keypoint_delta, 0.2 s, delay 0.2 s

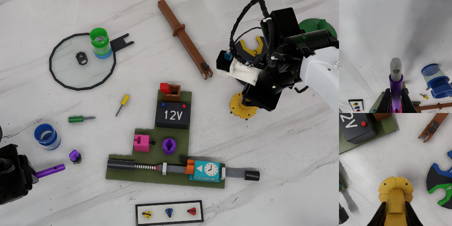R 187 749 375, -25 96 11, 42 1 91, 26. L -286 781 199, 24 95 19, -33 -11 94, 13. Camera 853, 1 91 41, 100 -1 0

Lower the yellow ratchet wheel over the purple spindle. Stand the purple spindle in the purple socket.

R554439431474483549453482502 L526453475487504487470504511
